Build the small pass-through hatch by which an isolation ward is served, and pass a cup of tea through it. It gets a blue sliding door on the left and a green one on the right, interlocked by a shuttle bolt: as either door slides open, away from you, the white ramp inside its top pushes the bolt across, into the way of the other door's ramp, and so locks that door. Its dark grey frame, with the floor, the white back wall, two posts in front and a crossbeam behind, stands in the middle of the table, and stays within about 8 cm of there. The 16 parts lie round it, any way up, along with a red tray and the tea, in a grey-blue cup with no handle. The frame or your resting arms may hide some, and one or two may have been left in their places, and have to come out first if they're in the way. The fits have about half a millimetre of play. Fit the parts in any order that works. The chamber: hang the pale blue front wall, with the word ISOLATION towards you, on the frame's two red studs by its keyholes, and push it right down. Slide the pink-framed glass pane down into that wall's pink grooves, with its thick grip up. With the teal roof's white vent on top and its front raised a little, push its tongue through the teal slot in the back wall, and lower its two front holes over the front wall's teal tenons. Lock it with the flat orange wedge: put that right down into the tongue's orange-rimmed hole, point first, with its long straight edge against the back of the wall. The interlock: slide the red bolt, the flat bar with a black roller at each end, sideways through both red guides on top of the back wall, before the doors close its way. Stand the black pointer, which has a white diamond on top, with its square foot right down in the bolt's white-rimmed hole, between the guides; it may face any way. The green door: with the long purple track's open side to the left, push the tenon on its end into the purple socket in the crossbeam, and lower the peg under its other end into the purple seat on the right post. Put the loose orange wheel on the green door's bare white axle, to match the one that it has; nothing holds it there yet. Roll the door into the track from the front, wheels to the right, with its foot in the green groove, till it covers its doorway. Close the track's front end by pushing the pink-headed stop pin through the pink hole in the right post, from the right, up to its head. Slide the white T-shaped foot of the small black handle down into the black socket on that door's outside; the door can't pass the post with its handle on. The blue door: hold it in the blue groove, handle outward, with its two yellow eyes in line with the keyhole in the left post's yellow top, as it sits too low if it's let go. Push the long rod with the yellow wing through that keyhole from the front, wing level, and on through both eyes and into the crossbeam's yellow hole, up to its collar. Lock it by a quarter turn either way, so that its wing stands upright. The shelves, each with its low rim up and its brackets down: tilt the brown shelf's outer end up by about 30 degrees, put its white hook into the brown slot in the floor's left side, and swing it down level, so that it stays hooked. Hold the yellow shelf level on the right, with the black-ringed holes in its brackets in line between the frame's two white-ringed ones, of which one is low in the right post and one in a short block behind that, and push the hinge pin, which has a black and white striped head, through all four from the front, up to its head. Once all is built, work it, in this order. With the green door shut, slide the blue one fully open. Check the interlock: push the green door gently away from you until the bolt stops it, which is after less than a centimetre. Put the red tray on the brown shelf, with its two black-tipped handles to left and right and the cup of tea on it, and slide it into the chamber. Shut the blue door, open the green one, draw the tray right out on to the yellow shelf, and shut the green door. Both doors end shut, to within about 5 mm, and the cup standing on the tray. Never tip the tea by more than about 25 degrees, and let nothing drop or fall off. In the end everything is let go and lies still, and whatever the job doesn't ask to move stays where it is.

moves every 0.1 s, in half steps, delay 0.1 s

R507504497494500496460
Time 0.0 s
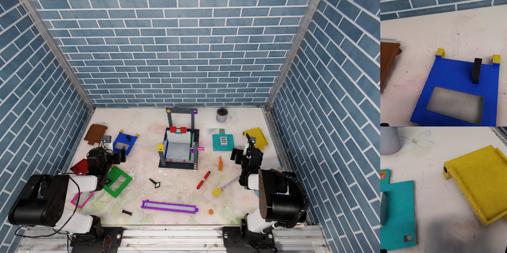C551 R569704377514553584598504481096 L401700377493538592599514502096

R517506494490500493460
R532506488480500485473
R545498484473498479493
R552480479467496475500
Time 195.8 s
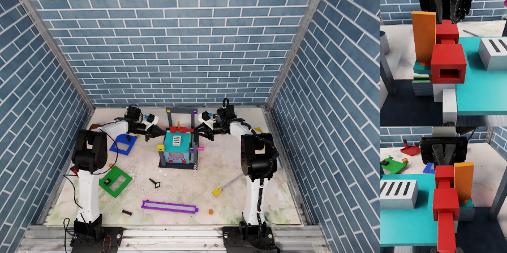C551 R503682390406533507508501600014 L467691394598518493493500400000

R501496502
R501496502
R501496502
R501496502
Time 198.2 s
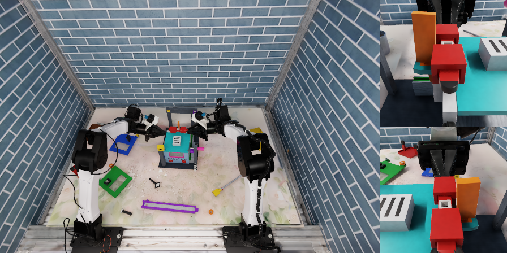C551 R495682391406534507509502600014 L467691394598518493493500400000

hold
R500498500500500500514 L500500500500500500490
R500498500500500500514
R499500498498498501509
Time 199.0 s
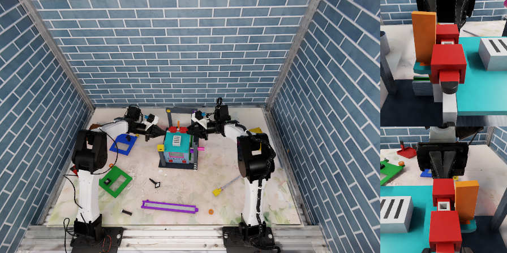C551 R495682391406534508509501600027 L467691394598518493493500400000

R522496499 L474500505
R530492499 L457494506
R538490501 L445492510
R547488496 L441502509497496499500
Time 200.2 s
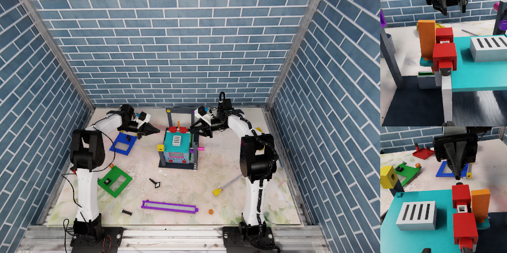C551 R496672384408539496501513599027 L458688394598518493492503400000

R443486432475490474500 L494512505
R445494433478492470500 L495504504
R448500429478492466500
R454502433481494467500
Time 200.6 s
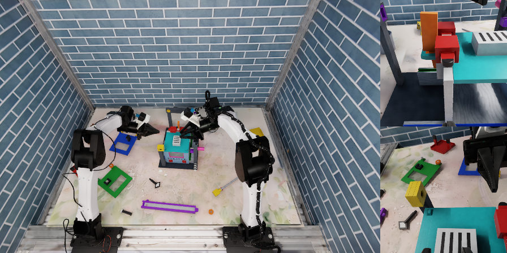C551 R485670373414550485496522597027 L457689395598518494493502400000

R457502434484494464500 L500504500
R460506430485494461500 L500504500
R468506438486494465500 L501504497
R470510434487496462500 L501504497
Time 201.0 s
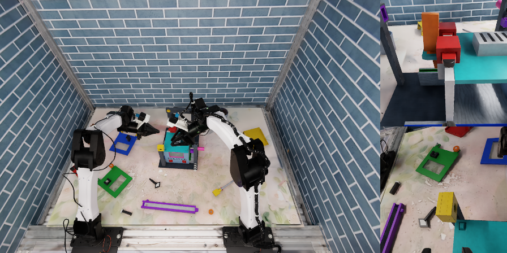C551 R475670361426563475493530595027 L457689395598518494493501400000

R473514431487496457500
R482512445492498462500
R479514439494498459500
R480524437495500454500
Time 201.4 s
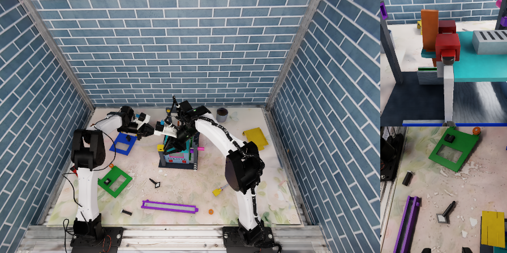C551 R469671352437572471494533594027 L457690394598518494493501400000

R479530435496504447500
R478536433497506444500
R482544445500512441500
R487556457501516438500
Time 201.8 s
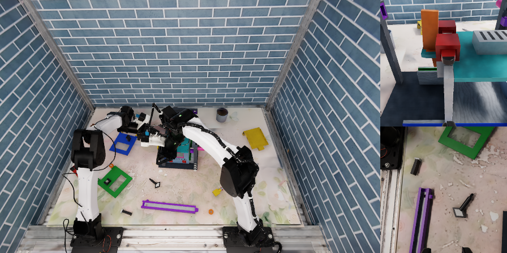C551 R462671339457586472500531595027 L457690394598518494493501400000

R487570475501522438500
R486582484503528439500
R488588497504534441500
R485586507506538445500
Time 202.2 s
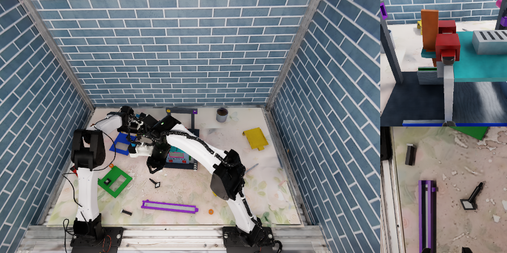C551 R457679334477595478516526595027 L457690394598518494493501400000

R484582518507542453500
R489582525508542459500
R493582527506542464500
R492576530504540470500
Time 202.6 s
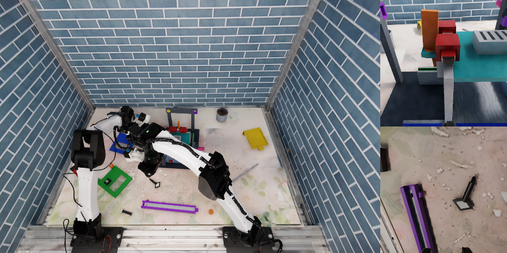C551 R453688337489598484537519591027 L457690394598518494493501400000

R495562524503530477500
R498558521502526479500
R501554517500522480500
R497554517501520482500
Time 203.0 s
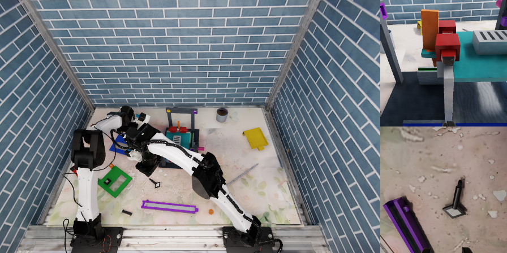C551 R452693340492599487548515586027 L457690394598518494493501400000

R499556513499516483500
R504552509499514483500
R503548507500512485500
R503546507500512485500
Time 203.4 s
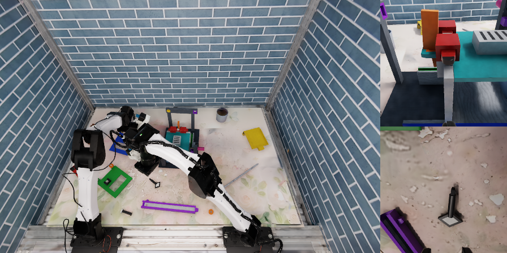C551 R451696342494599487555514583027 L457690394598518494493501400000

R503548507500512485500
R502548505498510486500
R504544505499506487500
R505538502499504487500
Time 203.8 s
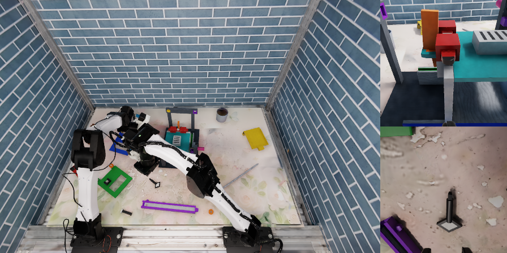C551 R450699343496599488559513580027 L457690394598518494493501400000

R507532501500502489500
R507532501500502489500
R506534499500502489500
R506534499500502489500
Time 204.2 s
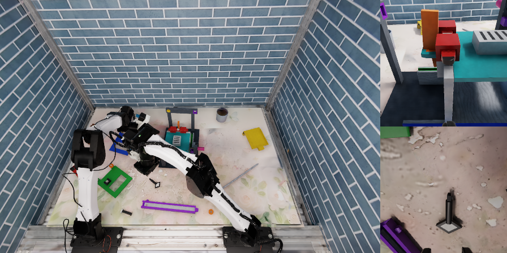C551 R450699343496599488559512580027 L457690394598518494493501400000

R506532499498500490500
R506524499499500492500
R504512500
hold
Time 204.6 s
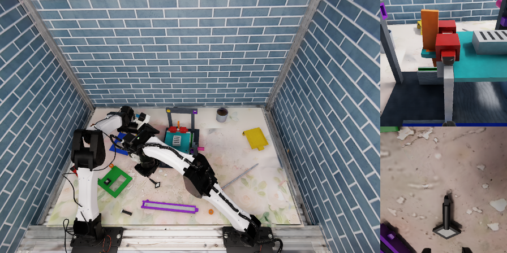C551 R451704343501599487560510579027 L457690394598518494493501400000

R500492500
R500492500
R500494500
R500496500
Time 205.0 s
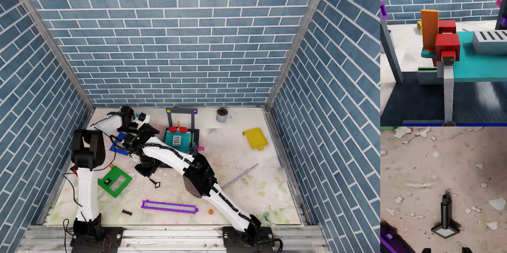C551 R451703343501599487560509579027 L457690394598518494493501400000

hold
R500496500
R500496500
R500496500
hold
R497512499504500498500
R497528497506500495500
R496548495511500491500
R493552494513500490500
R491540500513500494500
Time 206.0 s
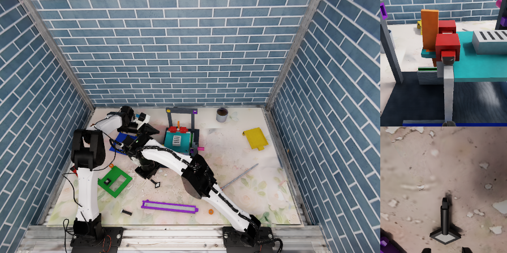C551 R451709341506599490560505580027 L457690394598518494493501400000

R492536506512502497500
R495538509510504498500
R498532510507504497500
R497528508
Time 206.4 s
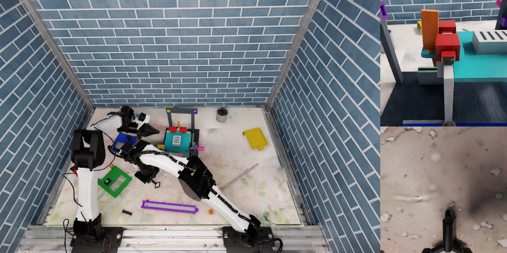C551 R451713341508599494560500580027 L457690394598518494493501400000

R496526506
R497532503
R501530502
R499530503
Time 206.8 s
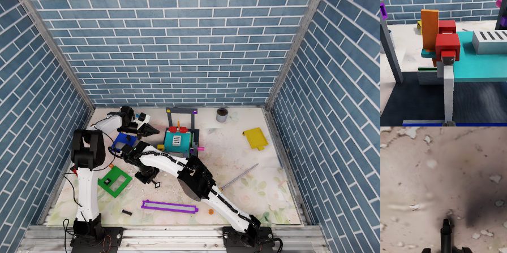C551 R450715341507600495560500580027 L457690394598518494493501400000

R500532500
R500532500
R502530499
R502524499
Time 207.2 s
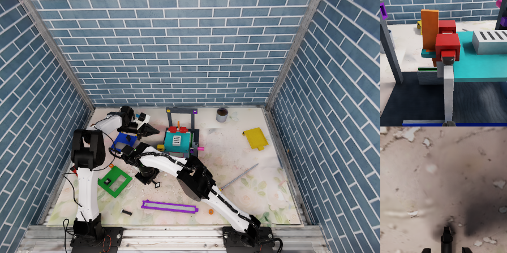C551 R450717341507600495560500580027 L457690394598518494493501400000

R503522501
R503520501
R503518501
R504518500
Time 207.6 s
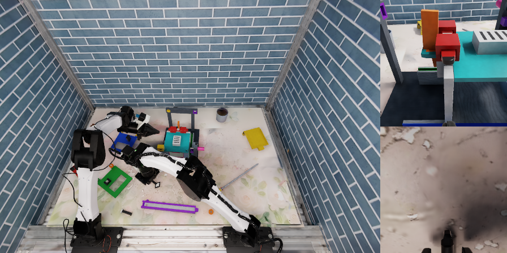C551 R450717342507600496560499580027 L457690394598518494493501400000

R504518498
R504516498
R502512499
R500508500
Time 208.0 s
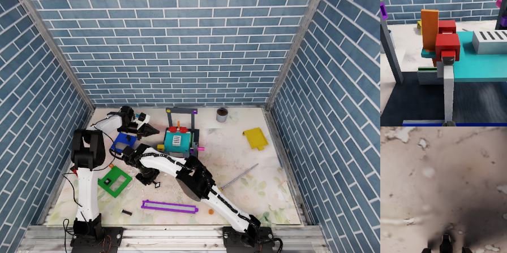C551 R450719342508600496561499580027 L457690394598518494493501400000

hold
hold
hold
hold
R500498500500500500473
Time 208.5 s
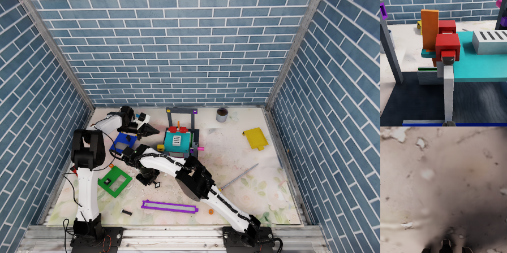C551 R451720342508600496561499580027 L457690394598518494493501400000

R500498500500500500473
R500498500500500500490
R500498500500500500492
R500498500500500500492
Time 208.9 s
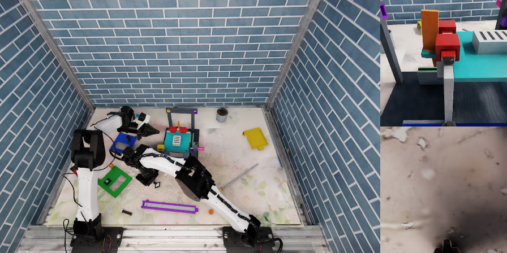C551 R450720341508600496561499580009 L457690394598518494493501400000

R500498500500500500492
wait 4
R500484500
R500468500
R503440501499500503492
R503418501497502503491
R506430499
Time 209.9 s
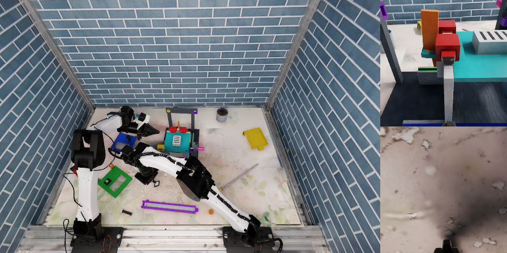C551 R450714342508600496561499580009 L457690394598518494493501400000

R508432474486506508492
R515442445472508511491
R515444441471508513491
R510412439470512522491
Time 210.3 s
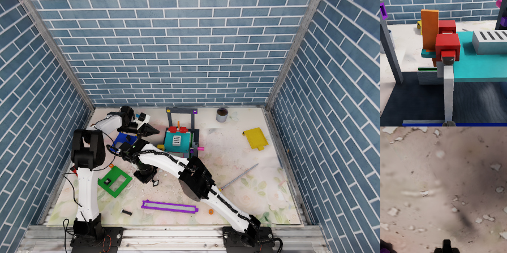C551 R451709336507599486563507577009 L457690394598518494493501400000

R506390440471516528491
R504396450475516527492
R508394455471520528491
R513396457469526527491
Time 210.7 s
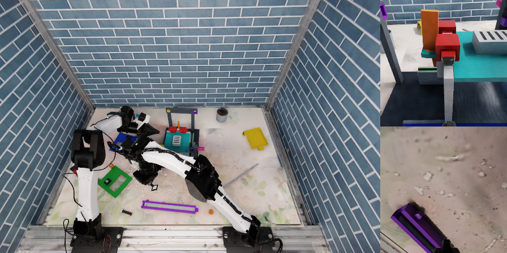C551 R452699330496597476566520572009 L457690394598518494493501400000

R515416465474522520492
R515408471473526523492
R514402474471528524491
R521396479470536525491
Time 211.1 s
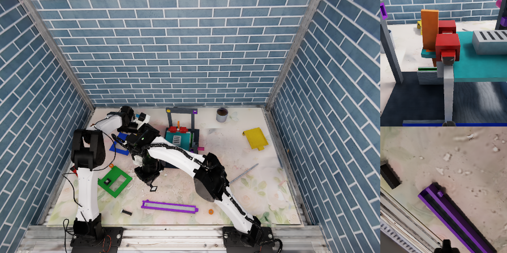C551 R454690327486593465573533559009 L457690394598518494493501400000

R522390486470540525491
R525390491470542525491 L509500496498502505520
R524394496470542525491 L518500492495502513520
R525404502470544522491 L523478487496498526514
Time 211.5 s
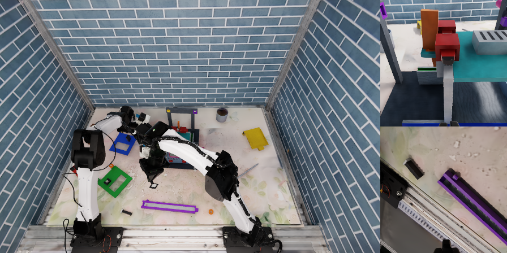C551 R459677328469585458581547535009 L457690394598520493494499400019

R525408506471544519491 L526454484499494536500
R522416510473540519491 L521426484501488537500
R518422511478536519491 L510416489505482535500
R518430510480532518492 L501428493503478531500
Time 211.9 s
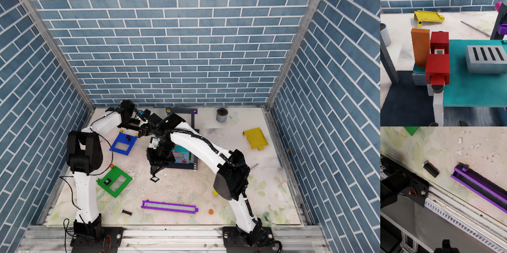C551 R463669332456579457584553511009 L461675390594535498498501400019

R518434511481530517492 L498440495500476529500
R517434514483530516492 L500446496499474527500
R519434518486530517492 L502444495500472524500
R519434522486530517492 L504438489501470522500
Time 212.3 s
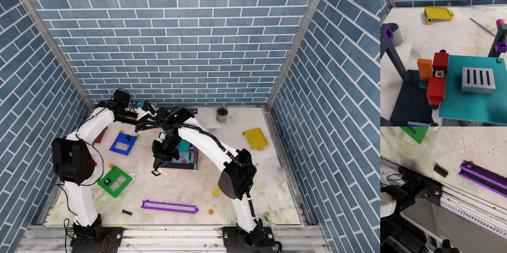C551 R466666336449575457584554494009 L461664387589545507507503400019

R520436524489530518492 L506432489504468518500
R520436526489530518492 L508430490506466517500
R521438528489530518492 L511432491504464514500
R520438530489530518491 L515432493502460510500
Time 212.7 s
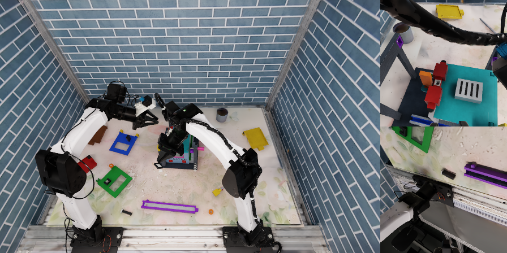C551 R469662341441571461581554476009 L463651382583552520519506402019

R520442530489528518492 L515436495503460507500
R523442536489532518492 L520434495503456503500
R525440541489534518492 L524432496504452498500
R522442534491528519492 L520444504505458496500
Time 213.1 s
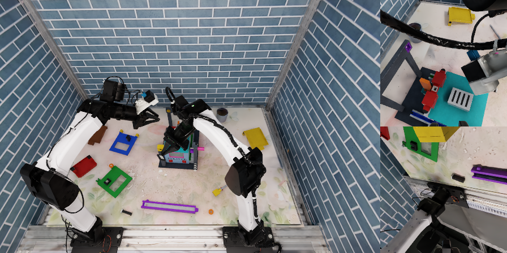C551 R474660349433567466574553458009 L467639375577554533535507407019

R527444540491530519492 L526446508503454492500
R530444548489534520492 L529448511501448487500
R539446561488540521492 L539452509499444483500
R542448569486542522492 L543450507499442478500
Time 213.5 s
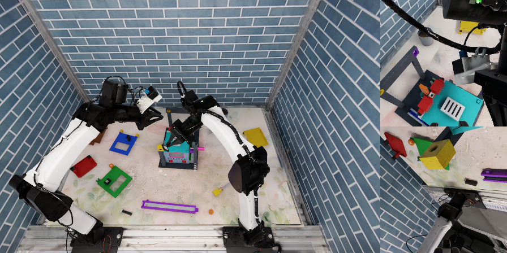C551 R480658359425561476560550437009 L473632369571552547554504416019

R527454545492528521492 L525458522503452481500
R526460543492526521492 L523466527504452479500
R530466548490528522492 L526472528502452475500
R525468541493522519492 L523476527504458479500
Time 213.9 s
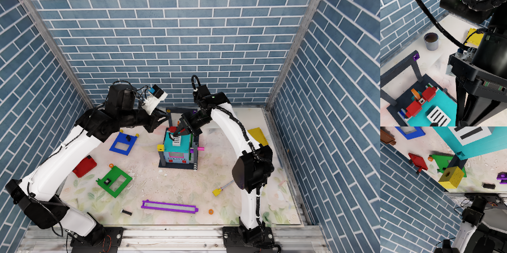C551 R486657368419556485546547425009 L478630367564550558568497427019

R536472552492526521492 L532472518504460474500
R539476557490526522492 L531470521505456472500
R531480550492522521492 L527474521506460473500
R538480551488524523492 L532478516505456472500
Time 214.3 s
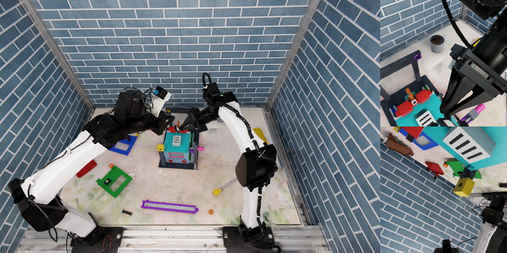C551 R493655375415552494533544417009 L483630365560548564576490436019

R539484548486522526492 L532482516505452467500
R536480536486520526492 L536492512504446465500
R529476526489516525492 L535498510505444463500
R511474510496506520491 L528502514507440462500
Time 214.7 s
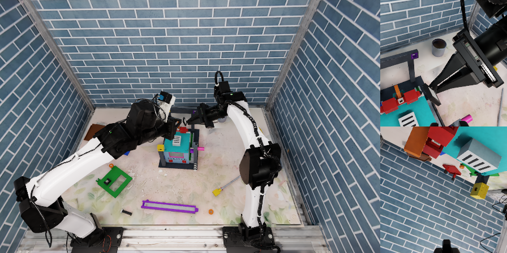C551 R500656382411545501518538409009 L489632361552544573585481451019

R501472502500500515492 L524510515509440461500
R497472497504498514492 L514504522508452470500
R497474499505498511492 L509510525510454474500
R500476500507498510492 L506512524511456475500
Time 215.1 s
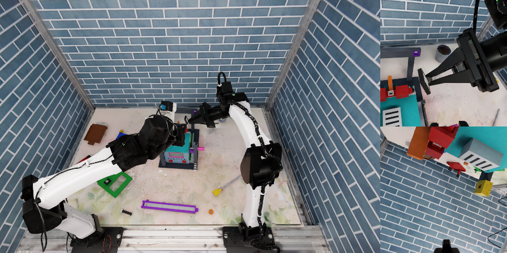C551 R500655382410543501516536408009 L492634359541538583590471468019

R500476500507498510492 L508520518512458477500
R500478500508498507492 L513518514510468482500
R502482499507498506492 L508514518510468482500
R500488496 L503512521510470482500
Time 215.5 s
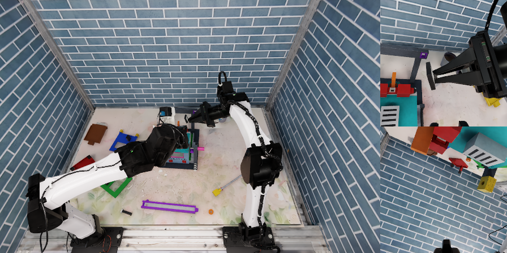C551 R499654382408540501515538409009 L492637359532533589592465480019

R500490496 L503516516510470484500
R500492496 L504520514509470485500
R502492495 L506516513509474487500
R502492495 L506514517509476487500
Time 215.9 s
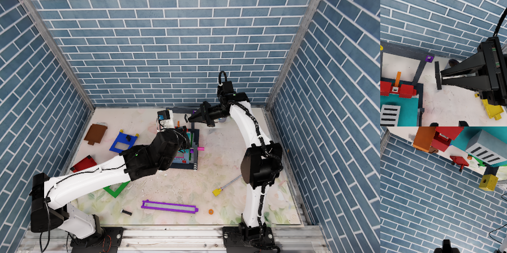C551 R499653382408539501515539409009 L491639358524530592591460489019

R500494496 L503512521509476487500
L505510520508480490500
L507510515507486492500
R500504500 L508510512506488495500
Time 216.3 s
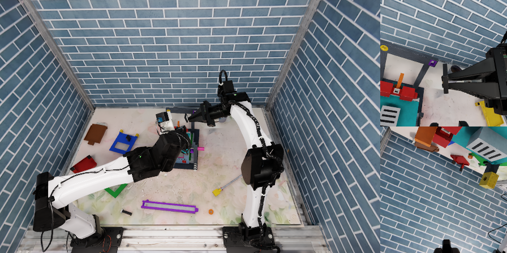C551 R499652382408539502515540410009 L491639360520527594590456493019

L509508511505490498500
L509506511505492498500
L511506510505492498500
L510506508504494498500
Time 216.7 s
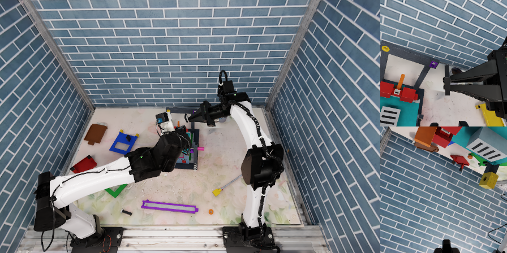C551 R499652382408539501515540410009 L491640360519526595590456494019

L506502504
L501496502
L498492501
L498494501
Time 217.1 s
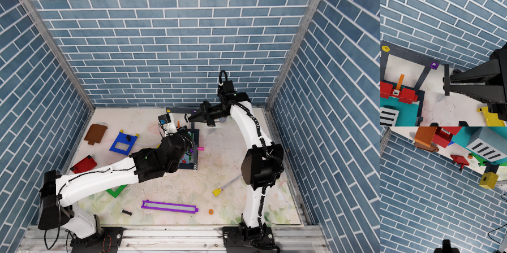C551 R499652382408539501515540410009 L492641361517525595590456496019

L500496500
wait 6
L500500515
L501504532
L506508548
L509514558
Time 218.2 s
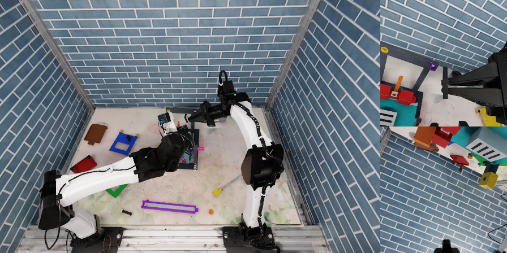C551 R499652382408539501515540410009 L492641364516524596589455496019

L510516546
L514514535
L514508531
L510504526
